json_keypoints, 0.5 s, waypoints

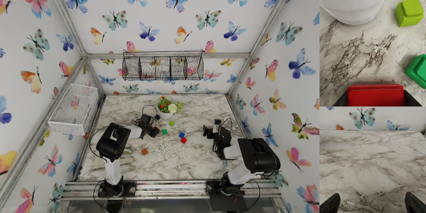R 362 -298 80, 94 2 -34, 3 -100 1, 91. L 381 96 19, 46 -44 -77, -69 -72 0, 63. Camera -117 65 897, 63 -1 -78, -1 -100 0
{"right": {"points": [248.7, -300.5, 120.4, 360.1, -242.2, 79.4, 363.1, -353.2, 80.0]}, "left": {"points": [325.9, 148.7, 111.2, 351.8, 65.7, 18.7, 409.3, 125.6, 18.3]}}

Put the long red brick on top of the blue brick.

{"right": {"points": [248.7, -300.5, 120.4, 360.1, -242.2, 79.4, 363.1, -353.2, 80.1]}, "left": {"points": [314.2, 141.7, 149.5, 325.1, 63.2, 56.9, 363.7, 80.1, 56.7]}}
